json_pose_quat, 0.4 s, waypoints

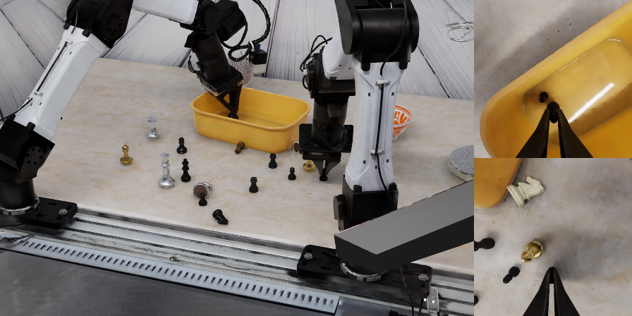R 305 -176 26, 34 9 -94, 25 -97 0, 8. L 485 69 45, 26 -24 -94, -69 -72 -1, 11. Camera -965 -406 731, 84 27 -47, 30 -95 0
{"right": {"position": [0.305, -0.176, 0.026], "rotation": [0.023, -0.976, -0.125, -0.175], "gripper": 0.008}, "left": {"position": [0.485, 0.069, 0.045], "rotation": [0.064, 0.913, -0.368, 0.166], "gripper": 0.011}}

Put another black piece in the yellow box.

{"right": {"position": [0.305, -0.176, 0.025], "rotation": [0.025, -0.977, -0.126, -0.173], "gripper": 0.000}, "left": {"position": [0.481, 0.069, 0.040], "rotation": [0.068, 0.910, -0.376, 0.162], "gripper": 0.000}}
